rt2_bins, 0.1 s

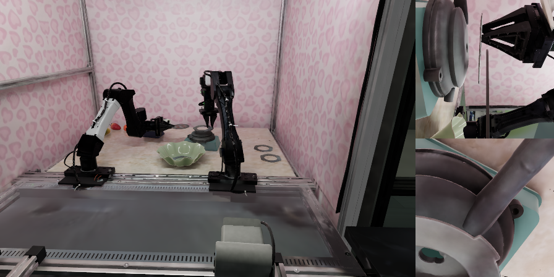R 414 -177 118, 1 -2 -100, 36 -93 2, 19. L 397 28 110, -7 -100 2, 2 2 100, 2. Camera -998 -292 536, 94 8 -33, 9 -100 0

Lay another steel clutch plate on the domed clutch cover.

0 130 129 128 128 128 143 233 128 128 128 128 128 128 255
